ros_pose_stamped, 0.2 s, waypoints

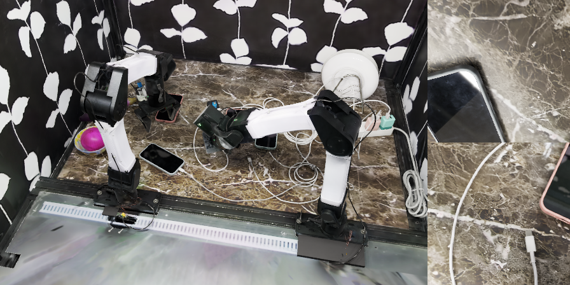R 193 63 120, 62 31 -72, 46 -89 1, 33. L 251 263 106, -3 1 -100, 75 -66 -3, 90. Camera -642 -85 1025, 67 12 -74, 17 -98 -1
right_pose: {position: {x: 0.1929, y: 0.0629, z: 0.1197}, orientation: {x: -0.902, y: -0.219, z: -0.363, w: 0.083}}
right_gripper: {position: 0.0333}
left_pose: {position: {x: 0.2508, y: 0.2634, z: 0.1056}, orientation: {x: -0.910, y: -0.415, z: 0.014, w: 0.011}}
left_gripper: {position: 0.0899}

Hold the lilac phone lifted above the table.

right_pose: {position: {x: 0.1912, y: 0.0613, z: 0.1298}, orientation: {x: -0.904, y: -0.206, z: -0.367, w: 0.080}}
right_gripper: {position: 0.0344}
left_pose: {position: {x: 0.1888, y: 0.2521, z: 0.1148}, orientation: {x: -0.842, y: -0.540, z: 0.003, w: 0.002}}
left_gripper: {position: 0.0914}
